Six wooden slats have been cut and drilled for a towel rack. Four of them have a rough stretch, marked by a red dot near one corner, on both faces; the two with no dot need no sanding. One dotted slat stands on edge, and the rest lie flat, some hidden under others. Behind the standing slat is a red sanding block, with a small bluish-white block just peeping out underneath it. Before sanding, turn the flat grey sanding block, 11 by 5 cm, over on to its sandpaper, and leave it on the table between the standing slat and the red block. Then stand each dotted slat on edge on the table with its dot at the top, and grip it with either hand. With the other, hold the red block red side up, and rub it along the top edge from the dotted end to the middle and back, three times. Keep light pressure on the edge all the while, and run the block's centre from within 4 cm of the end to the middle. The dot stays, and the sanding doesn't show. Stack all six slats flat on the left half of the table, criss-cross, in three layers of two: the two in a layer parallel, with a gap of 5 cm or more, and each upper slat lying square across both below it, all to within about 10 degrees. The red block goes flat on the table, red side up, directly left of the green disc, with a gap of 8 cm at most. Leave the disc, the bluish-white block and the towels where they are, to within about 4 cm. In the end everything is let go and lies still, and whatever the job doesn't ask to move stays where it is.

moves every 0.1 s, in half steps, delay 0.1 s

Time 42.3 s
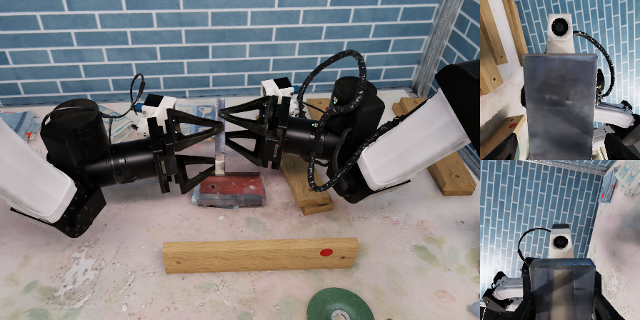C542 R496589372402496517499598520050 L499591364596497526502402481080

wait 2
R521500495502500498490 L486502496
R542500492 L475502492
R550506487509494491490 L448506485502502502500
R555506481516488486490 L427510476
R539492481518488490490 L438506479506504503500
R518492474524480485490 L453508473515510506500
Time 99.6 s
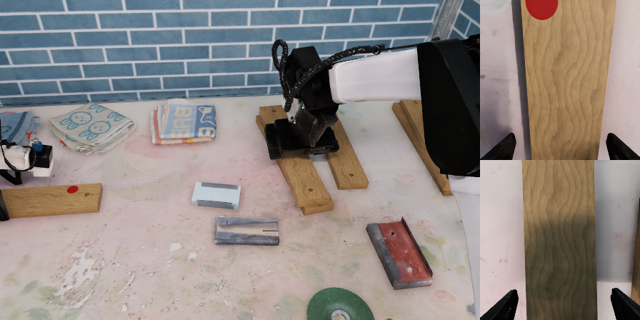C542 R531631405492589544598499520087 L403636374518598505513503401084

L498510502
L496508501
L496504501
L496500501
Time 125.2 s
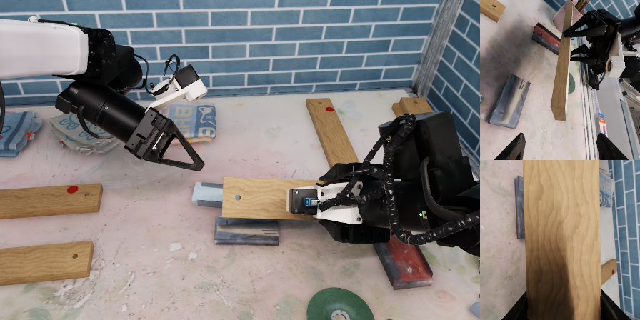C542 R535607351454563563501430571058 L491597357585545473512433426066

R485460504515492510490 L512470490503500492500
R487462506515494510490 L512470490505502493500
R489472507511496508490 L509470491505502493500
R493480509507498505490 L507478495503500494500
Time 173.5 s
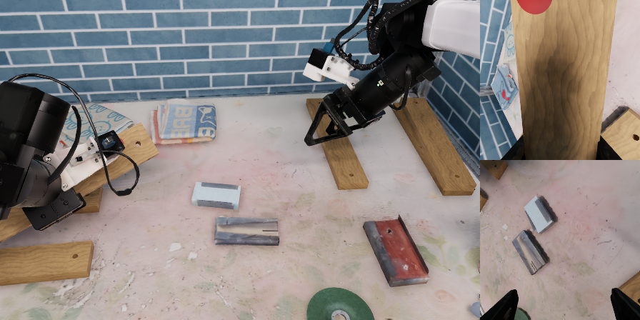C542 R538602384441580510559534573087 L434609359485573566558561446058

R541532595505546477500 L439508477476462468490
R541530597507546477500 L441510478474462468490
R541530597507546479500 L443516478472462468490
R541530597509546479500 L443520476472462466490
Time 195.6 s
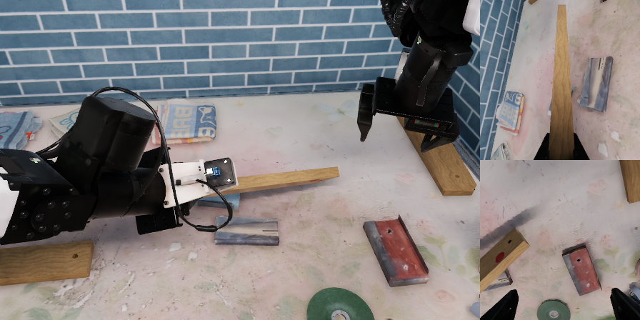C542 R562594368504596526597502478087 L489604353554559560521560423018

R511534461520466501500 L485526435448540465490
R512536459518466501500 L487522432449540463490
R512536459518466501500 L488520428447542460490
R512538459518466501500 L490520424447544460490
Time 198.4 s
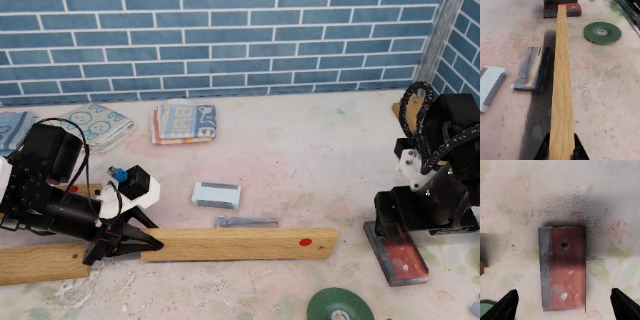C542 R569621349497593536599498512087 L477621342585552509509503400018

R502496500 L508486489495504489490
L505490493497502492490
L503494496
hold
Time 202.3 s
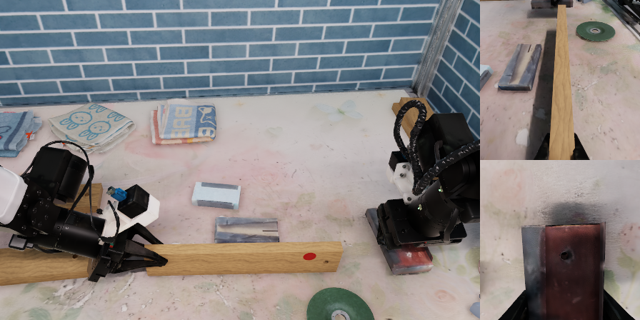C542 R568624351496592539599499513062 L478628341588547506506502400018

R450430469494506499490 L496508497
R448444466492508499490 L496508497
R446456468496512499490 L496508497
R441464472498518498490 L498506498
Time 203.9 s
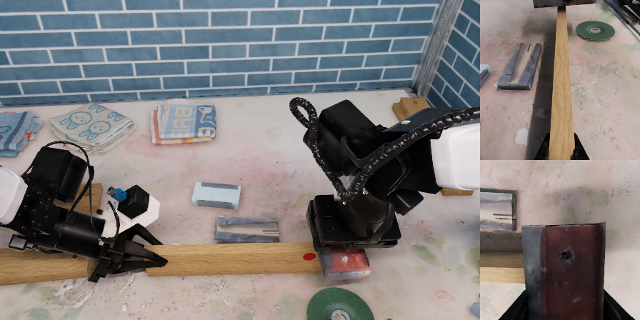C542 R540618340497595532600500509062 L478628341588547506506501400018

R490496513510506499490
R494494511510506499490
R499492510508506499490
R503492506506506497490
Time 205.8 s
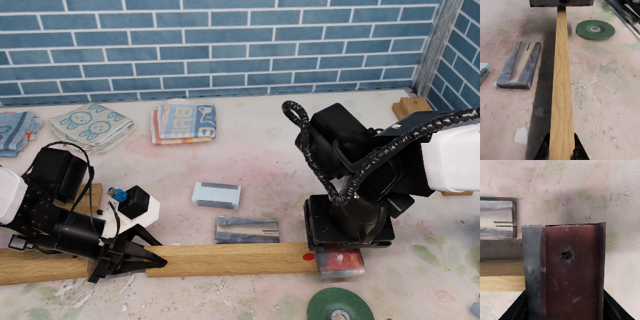C542 R539619341499593536600499506062 L478629340588548506506501400018

R498496502
R498496502
hold
hold
hold
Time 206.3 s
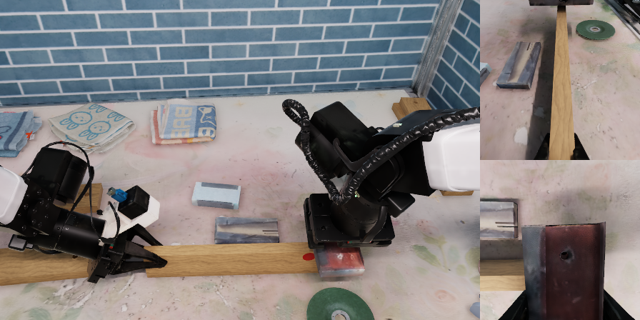C542 R539618342499593536600499506062 L478629340588548506506501400018

hold
R498508498
R499516496
R499520494
R499526494
R489526492499502508490
R477522495498502514490
R456518494498500514490
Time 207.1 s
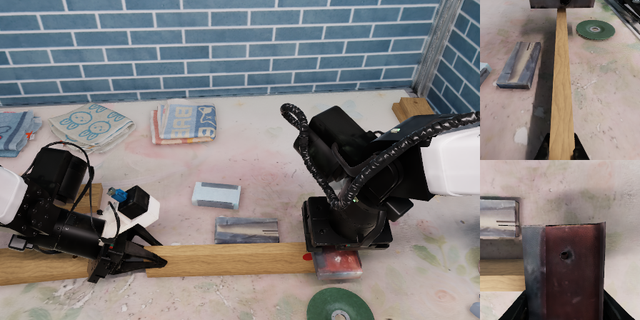C542 R537619341497593537600501506062 L478629340588548506506501400018

R436516493498500512490
R419516491497500508490
R408514495497502506490
R431508502499506506490
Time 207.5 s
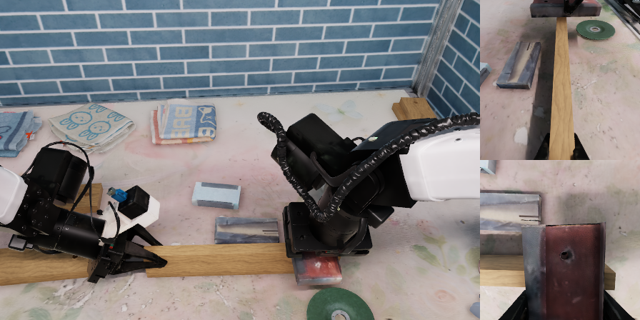C542 R529620339494593536600504508062 L478629340588548506506501400018

R435510503499508504490
R435512501500508500490
R437514501500506498490
R434516497498506498490
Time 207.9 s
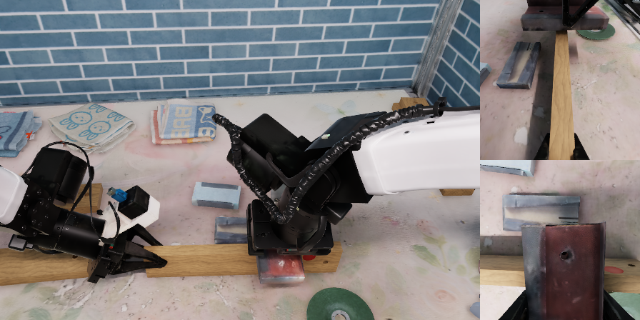C542 R514619339490593536599508509062 L478629340588548506506501400018

R436516497499508496490
R446516498499506496490
R440516498499506494490
R440518496499506494490
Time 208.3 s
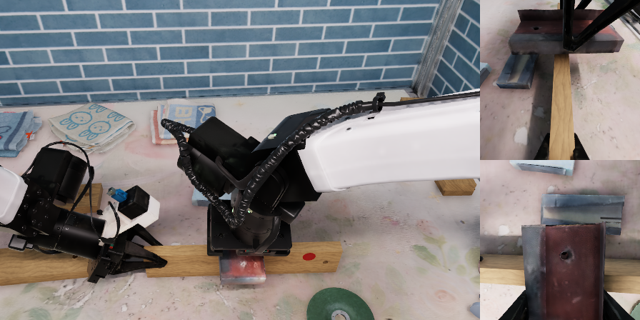C542 R503619338489593536599509508062 L478629340588548506506501400018

R456518500499506492490
R508522499499506478490
R564524503501506462490
R598524506501506464490
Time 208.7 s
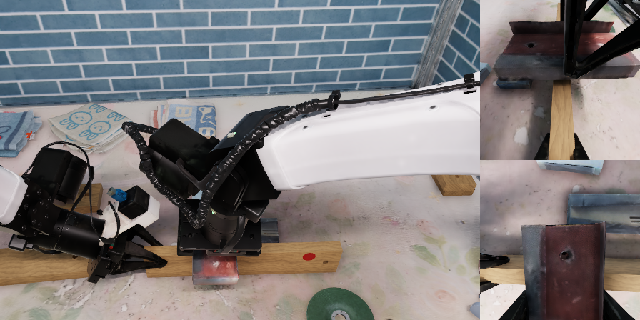C542 R497619338492593536600505507062 L478629340588548506506501400018

R612526508500504472490
R592524505499502482490
R596512507500502488490
R596512507501500490490
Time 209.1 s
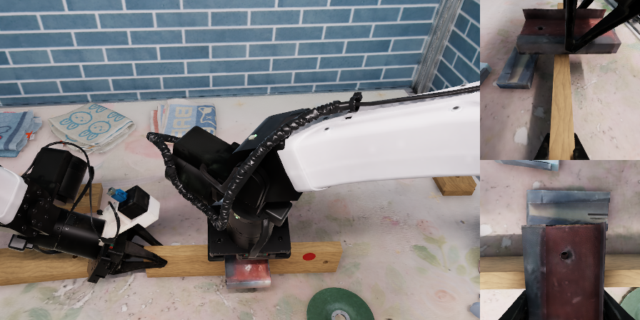C542 R509620338501593536600497505062 L478629340588548506506501400018

R584514506501498492490
R588514506499498492490
R586514508501496492490
R574514506501496494490
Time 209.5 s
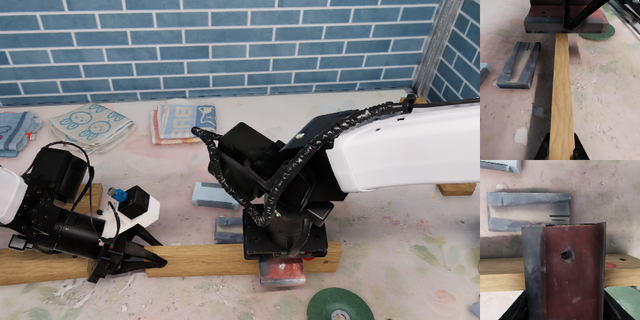C542 R520620339502593537600496504062 L478629340588548506506501400018

R582514503499496494490
R584516504499494496490
R568516501499494496490
R567516499497494495490
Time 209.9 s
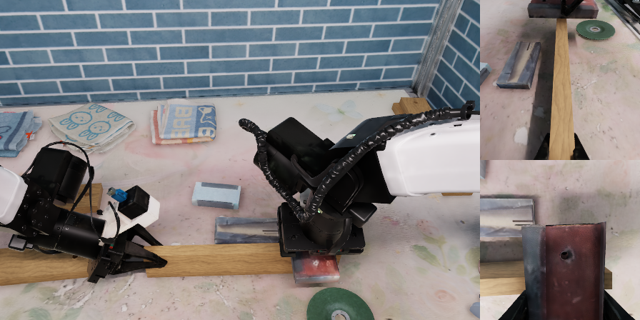C542 R532620340504592538600495503062 L478629340588548506506501400018

R565518497495492495490
R527520494494492511490
R487516492494494525490
R441518490495492523490
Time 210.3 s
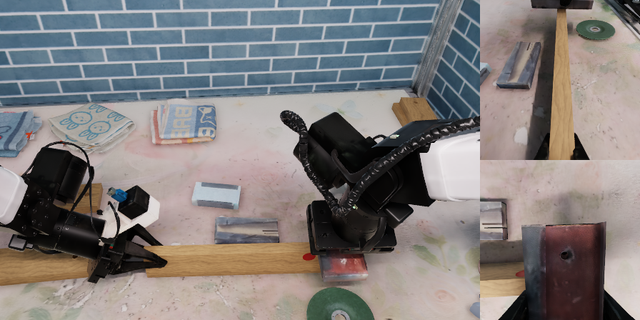C542 R540620341502592538600496503062 L478629340588548506506501400018

R420516491496494518490
R407516489494496511490
R402514494495502509490
R400516494495504507490
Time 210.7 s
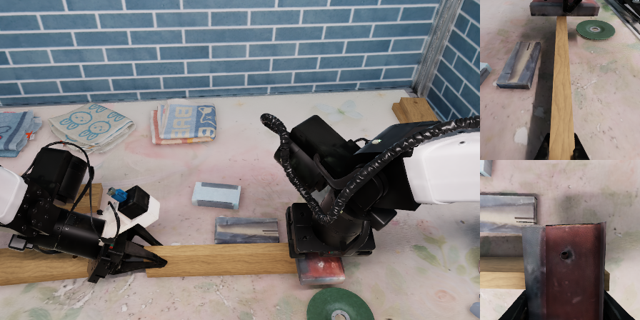C542 R530620340495593538600503508062 L478629340588548506506501400018

R404516495497506506490
R438516495497506504490
R440516496497506504490
R438518497496506501490
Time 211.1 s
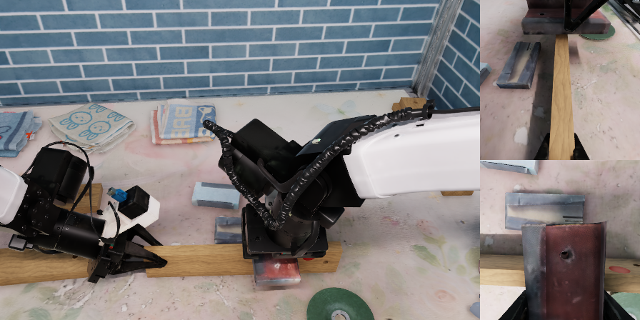C542 R516620339492592537599506508062 L478629340588548506506501400018

R422516497496506499490
R420518495496504497490
R432518493497506495490
R444520494497506494490
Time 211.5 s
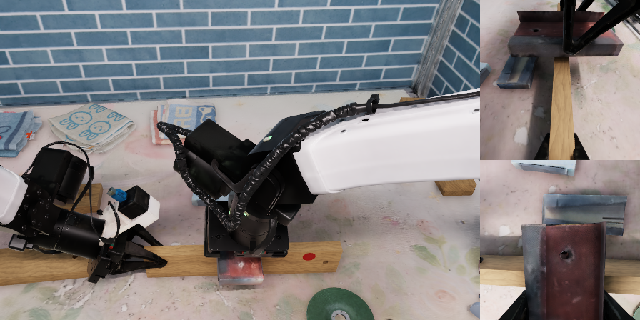C542 R500620338489592536599509509062 L478629340588548506506501400018

R500522498499506480490
R550524501501506464490
R594524503501506464490
R610524507500504472490
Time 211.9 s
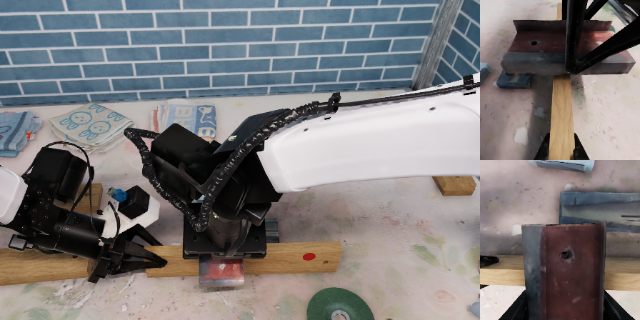C542 R499620337496593537600501507062 L478629340588548506506501400018

R590522505499504482490
R600516508500502486490
R600518506500500488490
R591518503500498488490
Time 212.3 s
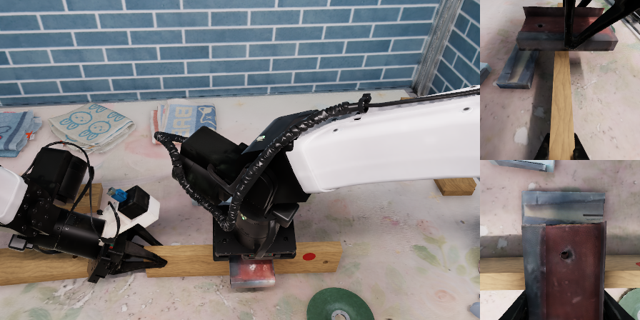C542 R509621338499593537600498505062 L478629340588548506506501400018

R594518503498498488490
R592518505497496490490
R585518502497496492490
R589518500497496492490
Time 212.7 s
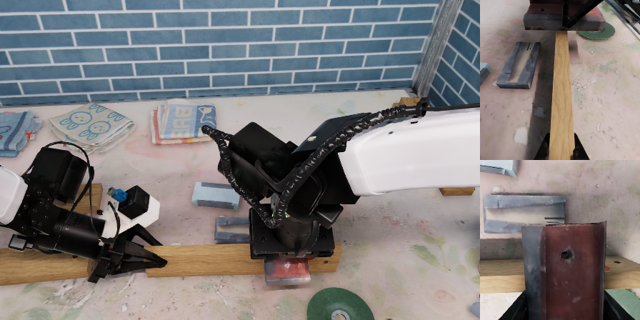C542 R522620339502592538600497504062 L478629340588548506506501400018

R587518498497494494490
R571520498495496493490
R573520496495496493490
R569520496495494495490
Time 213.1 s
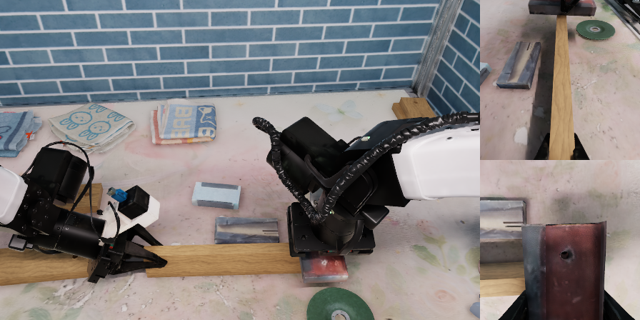C542 R535620341504592539600495503062 L478629340588548506506501400018

R532520490493492509490
R491520489493494523490
R443520488493492521490
R421518487494492517490
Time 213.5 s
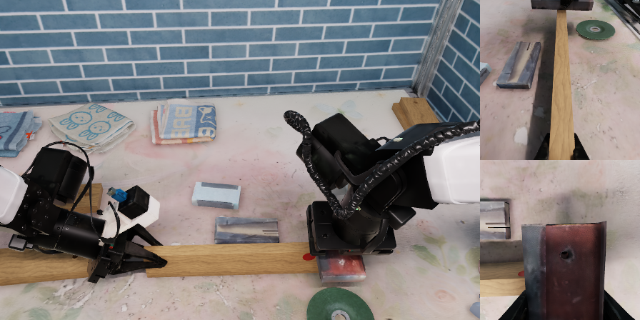C542 R539620341499592538600500503062 L478629340588548506506501400018

R409516487494496511490
R402516490495500509490
R400518492495502507490
R402518492495504505490
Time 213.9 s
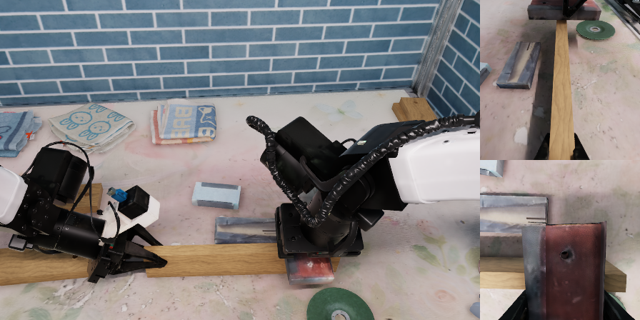C542 R524620339494592538600504508062 L478629340588548506506501400018

R434518495495506505490
R436518495495506503490
R434518493494506501490
R418518493494504501490
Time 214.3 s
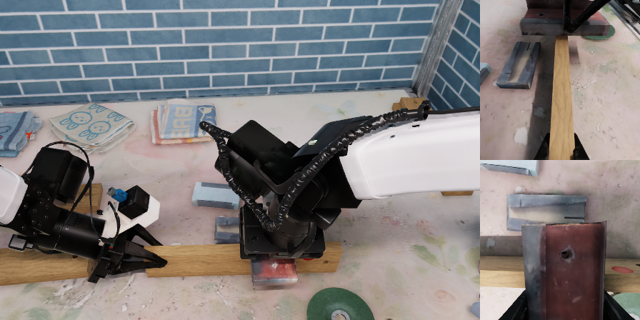C542 R514620339492592538600506508062 L478629340588548506506501400018

R420520493496504499490
R435520491496506497490
R443520492495506495490
R494522497497506479490
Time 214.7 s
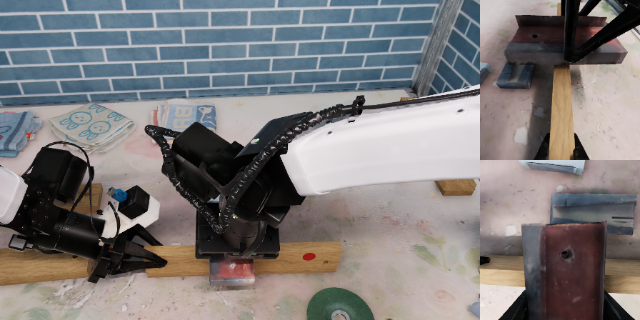C542 R497620338489592537599509508062 L478629340588548506506501400018

R546522500499506465490
R592524503499506465490
R613524504500504472490
R615522504499502480490
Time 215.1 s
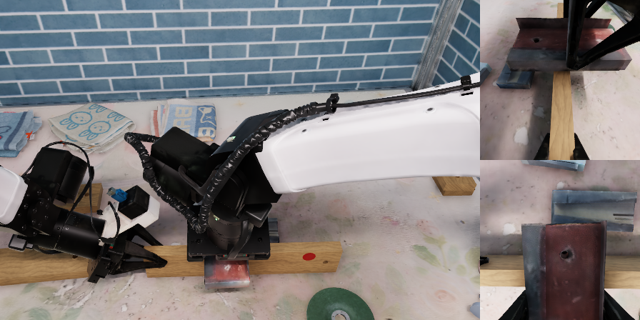C542 R500620337496593537600501507062 L478629340588548506506501400018

R624518507500502484490
R618518508500500486490
R614518506500498488490
R588518504497496490490
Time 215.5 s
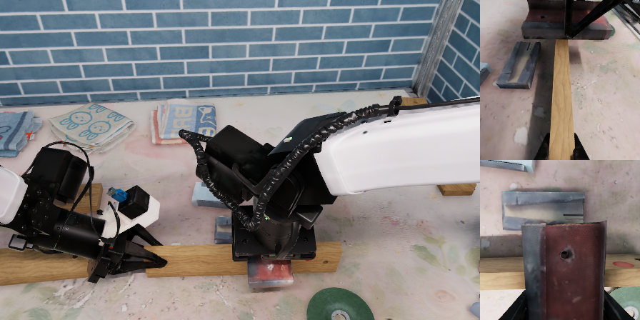C542 R516621338500593537600498504062 L478629340588548506506501400018

R584520504497496490490
R585520502497494492490
R593520501497496494490
R595520497495496491490
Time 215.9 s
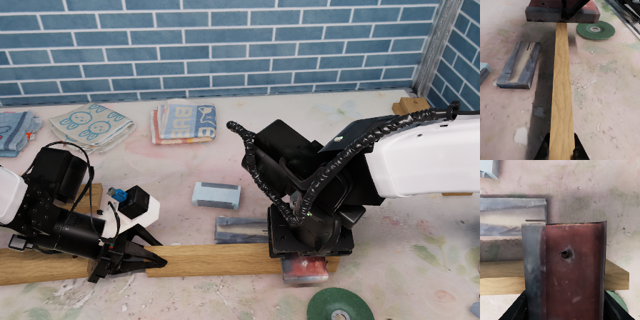C542 R529620340502592539600496504062 L478629340588548506506501400018

R581520495495494493490
R562520492495492493490
R549490497494492503490
R542460502493492509490
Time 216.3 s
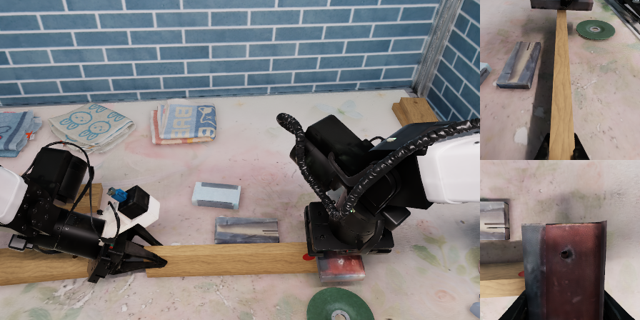C542 R541620341504592539600495503062 L478629340588548506506501400018

R530464500493494509490
R513480496493492505490
R499504490492490501490
R500514488490492499490
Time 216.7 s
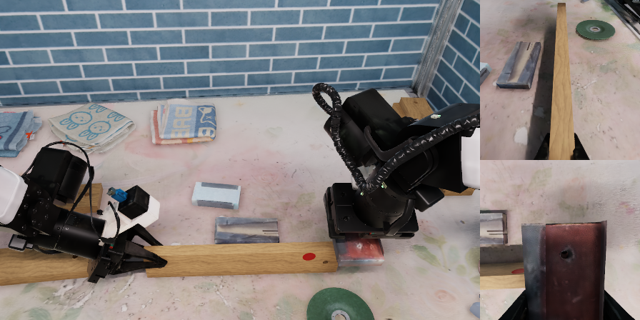C542 R545614343499592540600499503062 L478629340588548506506501400018

R501514492492496499490
R501512494494496499490
R501512496
R501510496
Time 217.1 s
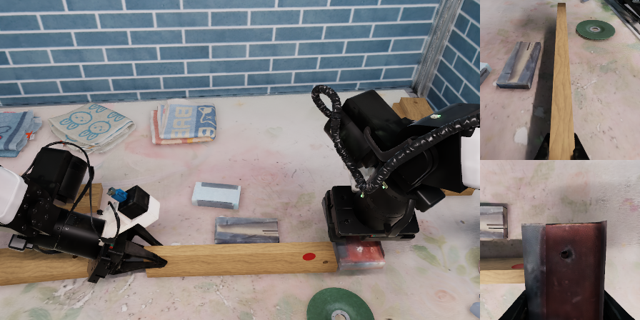C542 R545614342498593538600499505062 L478629340588548506506501400018

R501510496
R502506498
R502506498
R502504498
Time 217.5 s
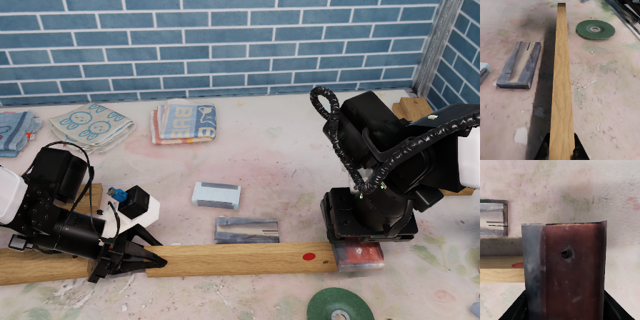C542 R545615341498593536600499507062 L478629340588548506506501400018

R502504498
R502504498
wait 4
R513498508
R529498512502498500490
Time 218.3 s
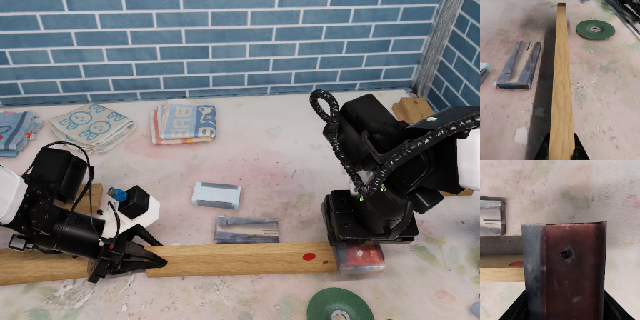C542 R545615341499593536600499507062 L478629340588548506506501400018

R554500520502496500490
R567498526502490502490
R565492527504486503490
R563498529504482503490 L500500500500500500527
